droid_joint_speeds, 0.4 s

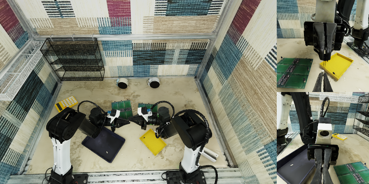R joints 24 105 31 76 -62 -1, 276 -25 157, 8 100 2, 100 -8 3, 4. L joints -26 119 39 78 69 1, 279 -5 111, -8 -100 -1, -100 8 2, 3. Camera -127 -61 884, 63 -1 -77, -3 -100 -1

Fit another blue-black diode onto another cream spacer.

[0.00, 0.06, 0.02, -0.04, -0.04, -0.03, 1.00, 0.00, -0.01, 0.00, 0.00, 0.00, 0.00, 1.00]
